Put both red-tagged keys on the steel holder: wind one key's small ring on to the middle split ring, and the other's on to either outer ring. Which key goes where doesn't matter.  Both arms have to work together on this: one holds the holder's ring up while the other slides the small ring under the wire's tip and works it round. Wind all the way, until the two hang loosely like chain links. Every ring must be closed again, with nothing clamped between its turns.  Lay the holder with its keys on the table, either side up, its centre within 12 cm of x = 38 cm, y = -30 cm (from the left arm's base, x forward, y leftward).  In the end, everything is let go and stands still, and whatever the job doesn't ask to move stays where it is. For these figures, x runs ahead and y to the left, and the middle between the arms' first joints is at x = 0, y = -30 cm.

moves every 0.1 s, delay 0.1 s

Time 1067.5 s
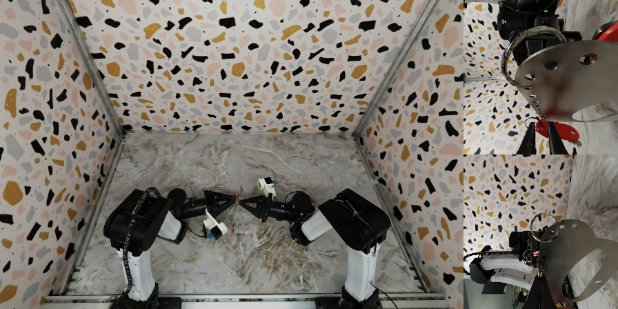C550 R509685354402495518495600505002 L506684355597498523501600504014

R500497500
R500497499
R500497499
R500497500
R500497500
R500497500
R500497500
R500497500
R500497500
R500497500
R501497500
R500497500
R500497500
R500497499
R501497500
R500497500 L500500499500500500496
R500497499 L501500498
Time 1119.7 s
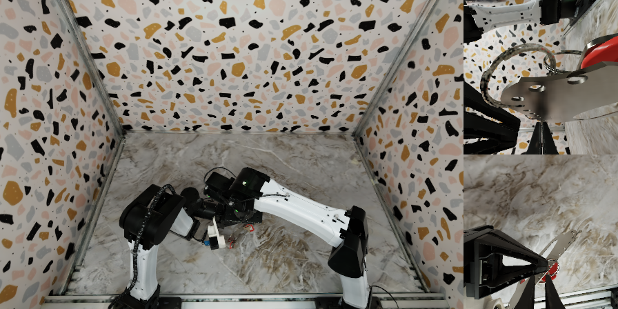C550 R513680338509596526599493489012 L516685338597497476504600504002

R520494486495498492500 L499501504
R520494486495499492500 L499501502
R520494486495499492500
R520494485495499492500
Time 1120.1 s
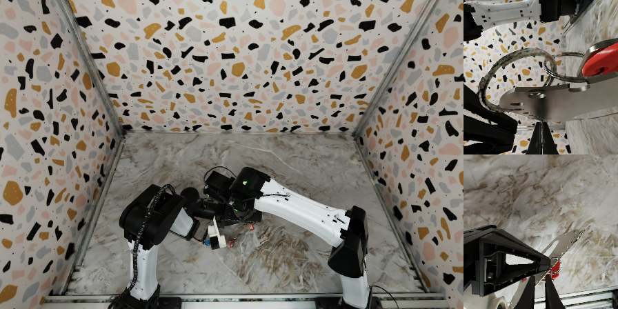C550 R513680338509596526599493489012 L516685338597497477504600505002

R520494485495499492500
R520495486495499492500
R519495488495499493500
R516495489496499494500
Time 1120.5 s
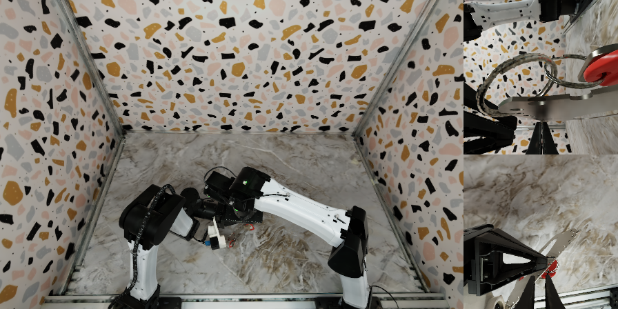C550 R515679337512596524599490489012 L516685338597497478504600506002

R513495491497499495500 L500502501
R510496493498500497500 L500503501
R506497496 L500503501
R502500497 L500503501
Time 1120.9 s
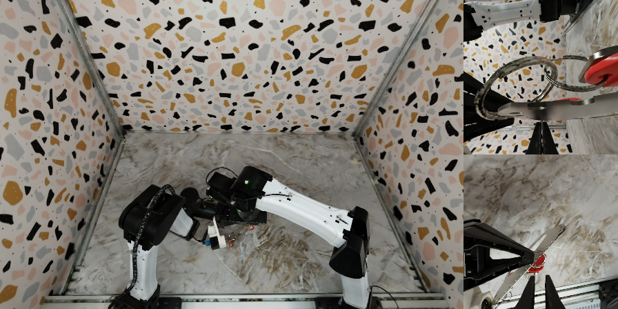C550 R518678336515596523599487490012 L516684338597497478504600506002

R500502499 L500503501
R499503499 L500503500
R498503500 L500503500
R498502500 L500503500
R498502500 L500503500
R498502500 L500503500
R498502500 L500503500
R498502500 L500503500
R498502500 L500503500
R498502500 L500502500
R499502500 L500502500
R499502500 L500502500
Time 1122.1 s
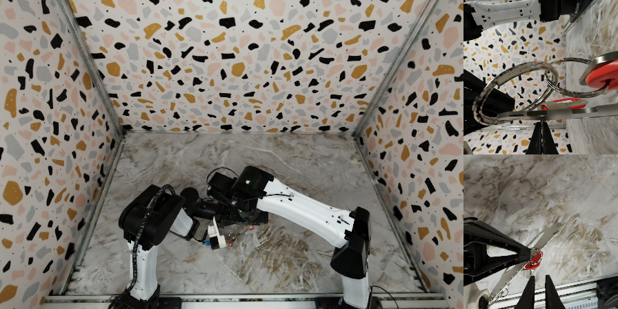C550 R518678335515596522599487490012 L516685338597497478504600505002

R499502500
R499502500
hold
hold
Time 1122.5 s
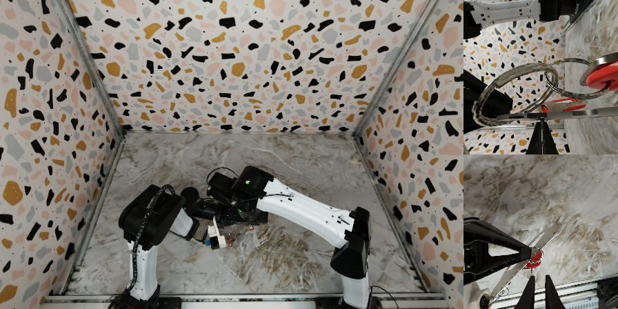C550 R518678335515596522599487490012 L516685338597498478503600504002

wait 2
R497503499
R494504498
R494504498
R493505499
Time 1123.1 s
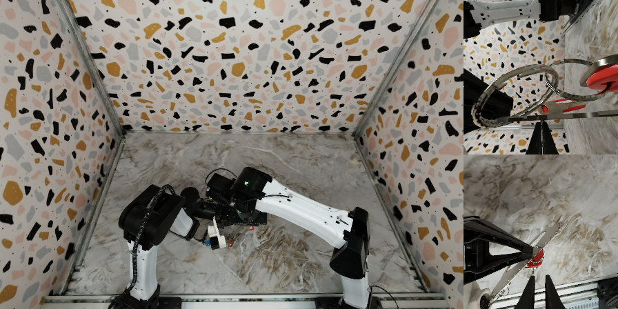C550 R517679335516596522599486491012 L516685338597498478503600504002

R494505501
R495504502
R498505502
R501506501
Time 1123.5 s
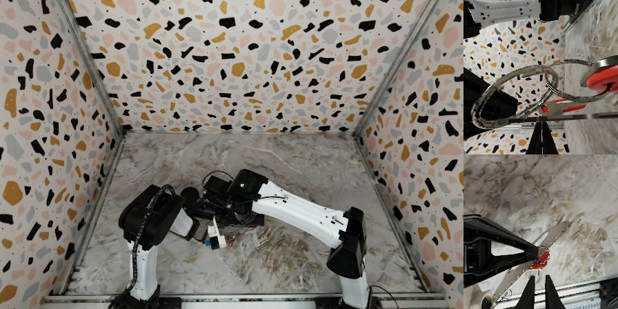C550 R515680335515596522599486491012 L516685338597498478503600504002

R502507500
R503505500
hold
R502498500
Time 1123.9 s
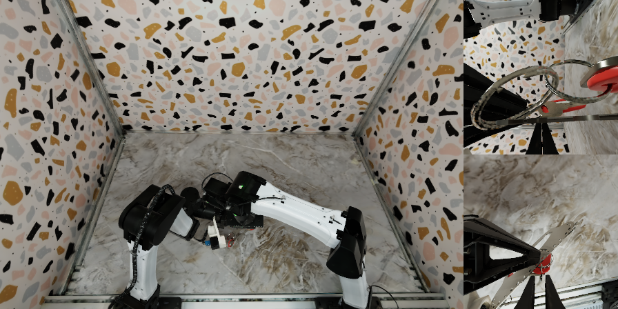C550 R515682335516596522599486491012 L516685338597498478503600504002

R503498500
R503498500
R503498500
R503497500
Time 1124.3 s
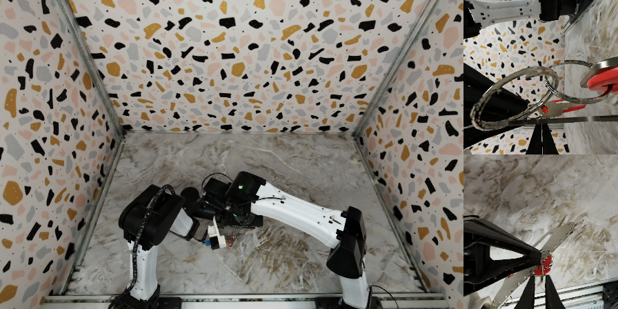C550 R515682335516596522599486491012 L516685338597498478503600504002

R502497500
R502496500
R501495500
R501496500
